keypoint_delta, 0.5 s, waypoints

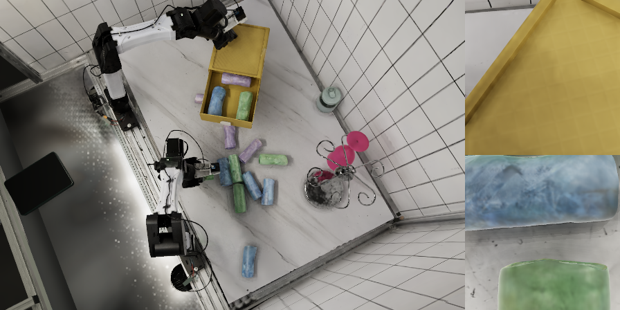R -115 1324 237, 42 90 6, 11 1 -99, 32. L 4 1155 706, 64 73 26, 38 0 -93, 0. Camera 1391, 0 97 23, 100 0 0

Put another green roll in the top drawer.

R560355547455499535483503583 L499506500495505498495505498
